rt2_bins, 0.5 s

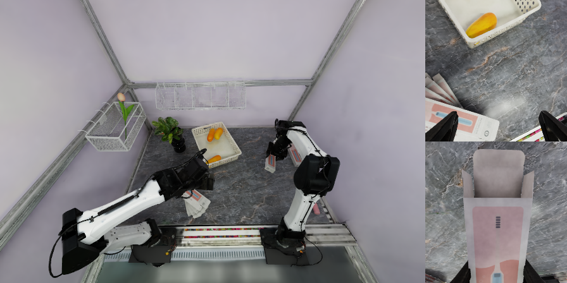R 376 -317 128, -5 11 -99, -41 -91 -8, 47. L 216 67 188, 46 -34 -82, -22 -94 27, 88. Camera -47 22 791, 64 1 -77, 1 -100 0

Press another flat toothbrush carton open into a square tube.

0 158 85 113 110 106 163 152 123 143 118 129 152 168 1
